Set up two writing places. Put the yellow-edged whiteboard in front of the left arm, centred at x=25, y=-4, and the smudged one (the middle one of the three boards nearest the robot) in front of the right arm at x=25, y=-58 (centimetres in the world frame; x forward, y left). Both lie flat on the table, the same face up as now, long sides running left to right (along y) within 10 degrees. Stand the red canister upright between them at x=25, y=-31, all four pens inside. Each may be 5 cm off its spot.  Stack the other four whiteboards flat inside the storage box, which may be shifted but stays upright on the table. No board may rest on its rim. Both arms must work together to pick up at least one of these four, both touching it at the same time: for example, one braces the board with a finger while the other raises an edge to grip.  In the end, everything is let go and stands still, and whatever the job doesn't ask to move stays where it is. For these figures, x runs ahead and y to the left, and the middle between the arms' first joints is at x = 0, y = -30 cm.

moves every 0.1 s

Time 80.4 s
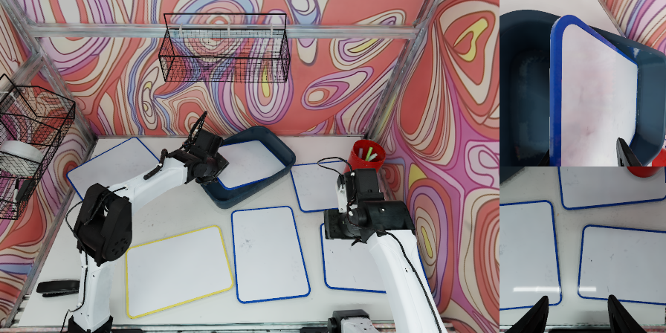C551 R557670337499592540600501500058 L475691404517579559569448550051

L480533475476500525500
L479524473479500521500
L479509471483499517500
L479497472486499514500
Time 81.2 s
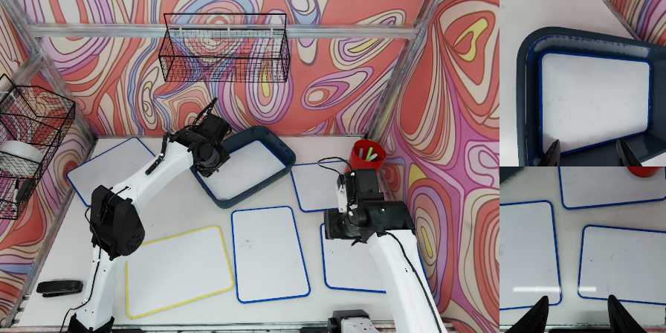C551 R557670337499592540600501500058 L474682401506586550575463554051

L484521481489499509500
L484521482489499509500
L485520484490499509500
L485520484490499508500
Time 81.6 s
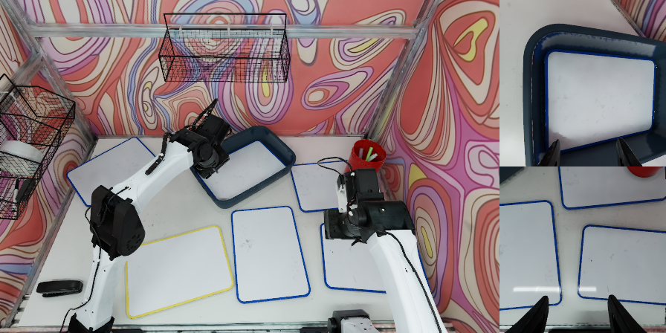C551 R557670337499592540600501500058 L473682399504588548576466555051

L487519486491499508500
L490517489493499506500
L492515492494499505500
L495511495496500503500
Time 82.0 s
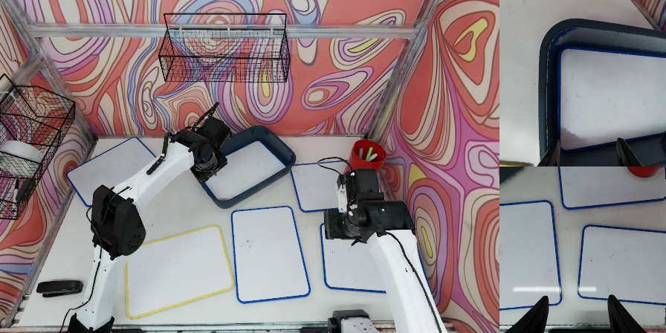C551 R557670337499592540600501500058 L471685396500590543577473558051

L497507497
L499503499
hold
hold
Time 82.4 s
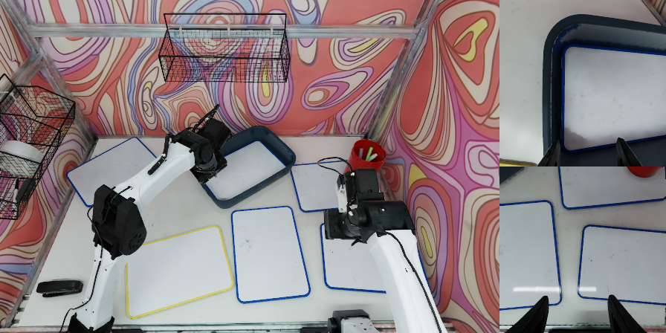C551 R557670337499592540600501500058 L470687396499591542577474558051

hold
hold
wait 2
L501498501
R500501501498501499500 L497497501501504501500
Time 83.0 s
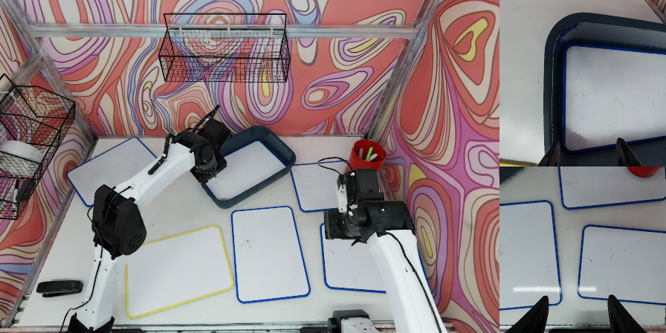C551 R557670337499592540600501500058 L470687396498591541577475558051

R501503501496501499500 L494497500501508503500
R501510502493503497500 L483494499500515505500
R501518502489504496500 L474487499501521507500
R502526500488505495500 L462479500503524506505
